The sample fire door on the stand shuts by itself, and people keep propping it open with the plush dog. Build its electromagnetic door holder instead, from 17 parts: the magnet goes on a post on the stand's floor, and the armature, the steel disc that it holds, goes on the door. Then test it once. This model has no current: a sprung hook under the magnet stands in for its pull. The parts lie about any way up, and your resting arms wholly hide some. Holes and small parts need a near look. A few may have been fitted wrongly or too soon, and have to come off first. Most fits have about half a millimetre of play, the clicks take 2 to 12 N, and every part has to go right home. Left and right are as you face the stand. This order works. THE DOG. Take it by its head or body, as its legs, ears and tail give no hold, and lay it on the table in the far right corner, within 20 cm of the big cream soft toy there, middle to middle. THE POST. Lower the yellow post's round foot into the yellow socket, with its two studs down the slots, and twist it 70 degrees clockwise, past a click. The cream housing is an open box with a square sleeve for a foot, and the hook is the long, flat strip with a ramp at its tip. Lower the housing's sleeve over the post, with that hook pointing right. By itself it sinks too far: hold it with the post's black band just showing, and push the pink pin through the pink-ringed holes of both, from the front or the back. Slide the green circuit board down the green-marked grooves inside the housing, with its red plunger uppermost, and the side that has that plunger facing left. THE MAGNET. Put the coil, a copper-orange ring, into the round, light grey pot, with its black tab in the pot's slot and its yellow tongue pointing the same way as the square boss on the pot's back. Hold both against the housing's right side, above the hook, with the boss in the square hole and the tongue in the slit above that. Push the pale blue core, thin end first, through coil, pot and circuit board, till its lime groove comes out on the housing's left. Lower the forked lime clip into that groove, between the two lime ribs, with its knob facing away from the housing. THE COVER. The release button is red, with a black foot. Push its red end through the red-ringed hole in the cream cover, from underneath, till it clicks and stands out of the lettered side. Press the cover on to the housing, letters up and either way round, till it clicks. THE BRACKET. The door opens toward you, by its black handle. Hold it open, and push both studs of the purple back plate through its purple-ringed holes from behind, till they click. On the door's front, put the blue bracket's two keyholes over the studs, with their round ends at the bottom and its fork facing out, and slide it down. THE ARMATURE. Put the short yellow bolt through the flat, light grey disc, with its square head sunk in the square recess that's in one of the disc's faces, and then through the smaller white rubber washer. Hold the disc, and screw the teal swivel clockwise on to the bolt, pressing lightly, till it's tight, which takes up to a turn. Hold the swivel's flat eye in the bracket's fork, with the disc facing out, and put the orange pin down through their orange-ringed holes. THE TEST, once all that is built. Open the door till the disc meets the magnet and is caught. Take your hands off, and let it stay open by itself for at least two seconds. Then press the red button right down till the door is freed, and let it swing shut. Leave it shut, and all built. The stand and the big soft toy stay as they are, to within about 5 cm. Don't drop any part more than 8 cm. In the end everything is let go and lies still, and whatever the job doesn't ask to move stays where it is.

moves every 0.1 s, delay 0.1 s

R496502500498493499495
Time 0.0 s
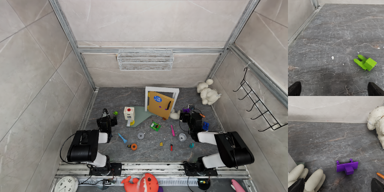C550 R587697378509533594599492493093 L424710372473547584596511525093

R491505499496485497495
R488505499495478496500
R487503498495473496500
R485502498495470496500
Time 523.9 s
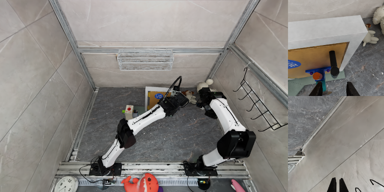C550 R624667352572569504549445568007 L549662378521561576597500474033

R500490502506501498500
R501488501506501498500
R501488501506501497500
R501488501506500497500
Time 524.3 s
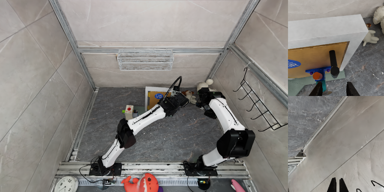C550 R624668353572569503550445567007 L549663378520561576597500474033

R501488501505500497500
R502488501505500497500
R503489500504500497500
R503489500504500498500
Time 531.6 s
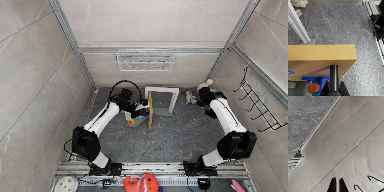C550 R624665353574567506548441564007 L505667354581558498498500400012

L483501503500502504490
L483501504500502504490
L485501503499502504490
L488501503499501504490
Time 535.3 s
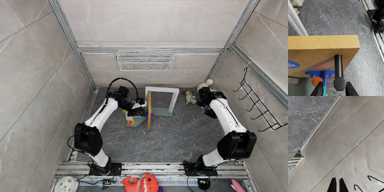C550 R624665353574567506548441565007 L500667356580560494492500400030

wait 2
L493498497
L488495495498501502500
L481490497498499503500
L476484502500497503500
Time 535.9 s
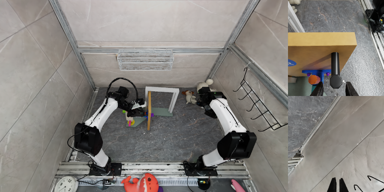C550 R624665353574567506548441565007 L499668354579560492492497400030

L473483509501491506477
L472486512500486509477
L473488516501481512488
L472487519502477514500
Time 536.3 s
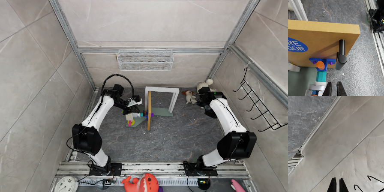C550 R624665353574567506548441565007 L492665357577563497501494400006

L472484521503474514500
L471481523505473514500
L470483521504473514500
L469485518502474515500
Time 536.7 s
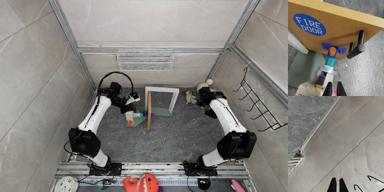C550 R624665353574567506548441565007 L485663361568573510523492403006

L470487520502475514500
L473488520503478513500
L478490516503483510500
L484496513504488508500
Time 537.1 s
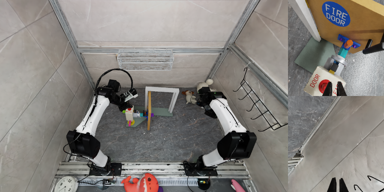C550 R624665353574567506548441565007 L479662365556580521542494410006

L489500510505492506500
L491500509506494504500
L493501508506496503500
L494499507507498502500
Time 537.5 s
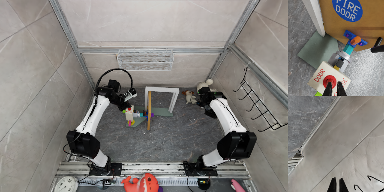C550 R624665353574567506548441565007 L477664366552583522548494413006

L495498507507499502500
L496498506507499502500
L496494506508499502500
L495492507508499502500
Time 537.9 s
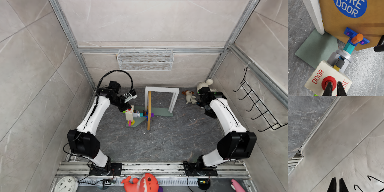C550 R624665353574567506548441565007 L477667366551583521548492413006

L495489507508499501500
L496489507509499501500
L496489506508499501500
L495489506508499502500
L495490505507499502500
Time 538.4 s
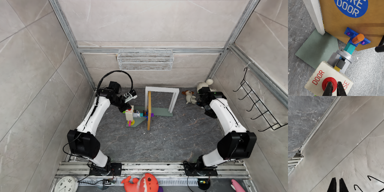C550 R624665353574567506548441565007 L477667366552583523548494413006

L496494505505499502500
L497497504503500501500
L498499503
hold
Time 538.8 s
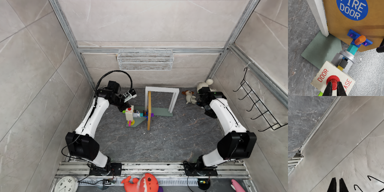C550 R624665353574567506548441565007 L476665367551582527549499413006

hold
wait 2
L502502501
L502504501
L503507501
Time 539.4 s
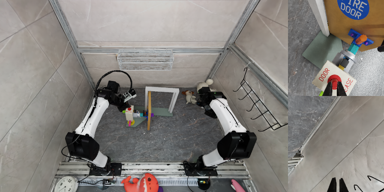C550 R624665353574567506548441565007 L476664368550582528549499413006

L503510501500500500500
L503514499
L503516498
L502511498
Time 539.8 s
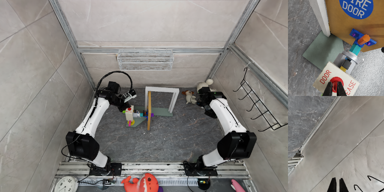C550 R624665353574567506548441565007 L476667369550582528549500413006

L502508499
L502509498
L502510496
L502512496
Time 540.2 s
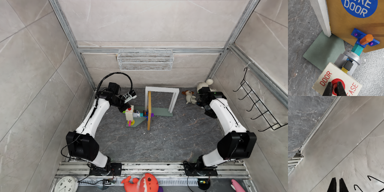C550 R624665353574567506548441565007 L476668369550581530549501413006

L501514496
L501514496497499501500
L501513495496499501500
L501510495496499501500
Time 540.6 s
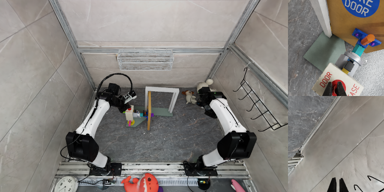C550 R624665353574567506548441565007 L476669369551581530549502413006

L501509495497499501500
L501509495497499501500
L501509495497499501500
L501508495497500500500
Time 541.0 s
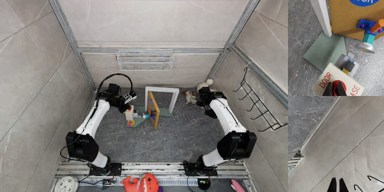C550 R624665353574567506548441565007 L476670369550581530549502413006

L500506496497500500500
L500504496
L500503496
L500503496
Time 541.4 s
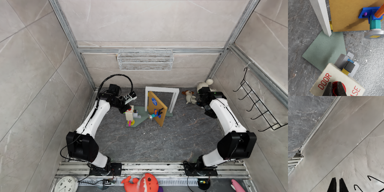C550 R624665353574567506548441565007 L476671369550581530549502413006

L500503497
L500503497
L500503497
L500503497
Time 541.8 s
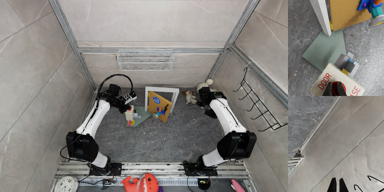C550 R624665353574567506548441565007 L476671369550581530550502413006

L500503497
L500503497
L500503497
L500503497
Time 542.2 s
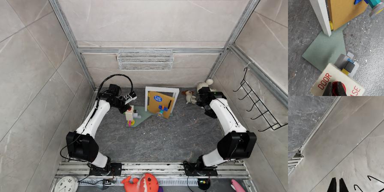C550 R624665353574567506548441565007 L476671369550581530549502413006

L500503497
L500502498
L500502498
L500502499
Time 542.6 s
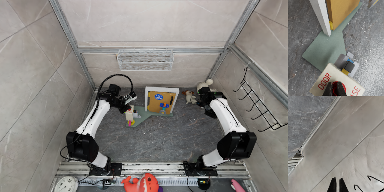C550 R624665353574567506548441565007 L476671369550581530549502413006

L500502499
L500502499
L500502499
L500502499
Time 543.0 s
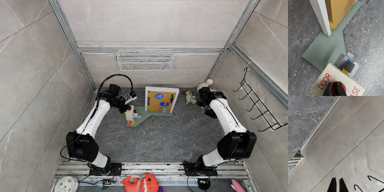C550 R624665353574567506548441565007 L476671369550581530549501413006

L500497497497500501500
L499493494495500501500
L499486495495500501500
L500480498
L501476502
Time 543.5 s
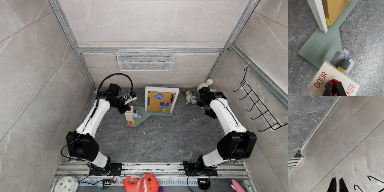C550 R624665353574567506548441565007 L476670366549584524549496413006

L502474505504500499500
R500500500500500500540 L496472502506501498540
R500500500500500500540 L491470498508503497540
R500500500500500500536 L488466494510503496537
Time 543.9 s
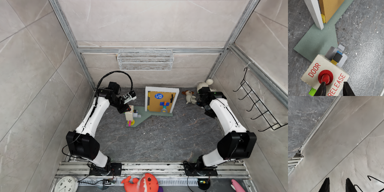C550 R624665353574567506548441565035 L475667363548585519549492413034

R500500500500500500515 L487462491511503496516
R500500500500500500508 L490461492512503496509
L492462494513503497500
L493466498513502497500
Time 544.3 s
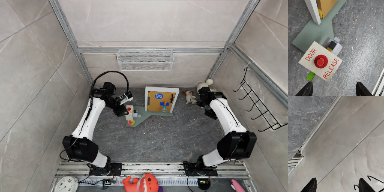C550 R624665353574567506548441565060 L470663358549585518548490413059

L493470501512501498500
L494471503513500498500
L496472506513501498500
L495472507513500498500
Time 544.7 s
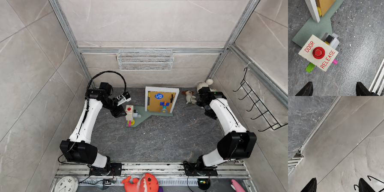C550 R624665353574567506548441565060 L467661355549585518549490413059

L495473507513500498500
L494473507513500498500
L495473507514500498500
L497474508514500498500
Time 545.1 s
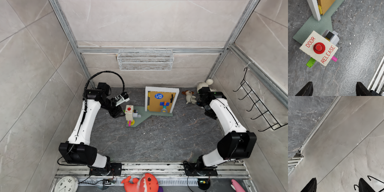C550 R624665353574567506548441565060 L465659353548586518550490414059

L500475509513501498500
L501477510513501498500
L501478512512501498500
L501478512513501498500
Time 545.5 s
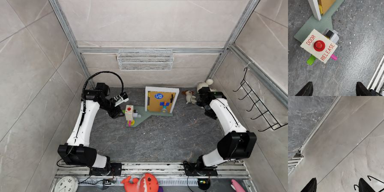C550 R624665353574567506548441565060 L465658352548586519550491414059

L501478512513501498500
L501481511512501498500
L501486510509501498500
L501492507506501499500
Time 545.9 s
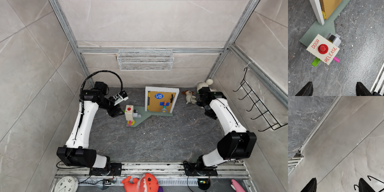C550 R624665353574567506548441565060 L465654354549583525550497413059

L501497505
L500500503
hold
hold
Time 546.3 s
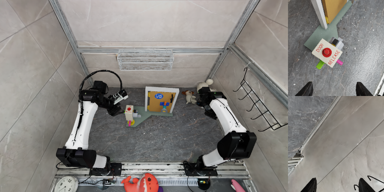C550 R624665353574567506548441565060 L465653356550582528549500413059

hold
hold
hold
hold
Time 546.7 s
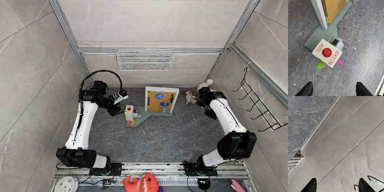C550 R624665353574567506548441565060 L465653356550582529549500413059

hold
hold
hold
hold
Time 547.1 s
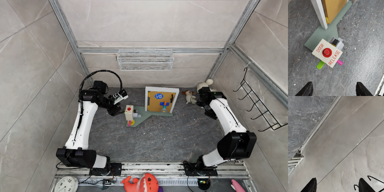C550 R624665353574567506548441565060 L465653356550582529549500413059

hold
hold
hold
hold
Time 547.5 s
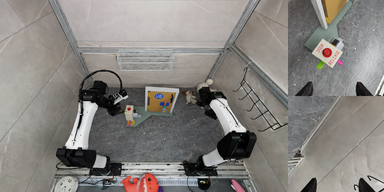C550 R624665353574567506548441565060 L465653356550582529549500413059

done
